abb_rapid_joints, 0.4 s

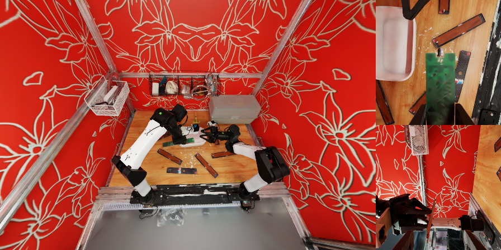R joints 17 93 42 57 -69 98, 307 -47 247, 7 100 5, -2 5 -100, 53. L joints -37 97 115 -92 13 40, 238 74 282, 8 -34 -94, -98 -18 -1, 30. Camera -106 68 851, 63 -3 -78, -3 -100 2
T_ROB_R: MoveAbsJ [17.2,92.6,42.5,57.2,-69.2,98.3], vmax, fine, tool0;
T_ROB_R: g_MoveTo 53.3;
T_ROB_L: MoveAbsJ [-37.1,96.9,115.2,-92.3,12.5,40.4], vmax, fine, tool0;
T_ROB_L: g_MoveTo 29.5;

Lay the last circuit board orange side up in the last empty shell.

T_ROB_R: g_MoveTo 53.5;
T_ROB_L: MoveAbsJ [-36.5,88.5,101.5,-78.0,15.2,49.2], vmax, fine, tool0;
T_ROB_L: g_MoveTo 19.3;
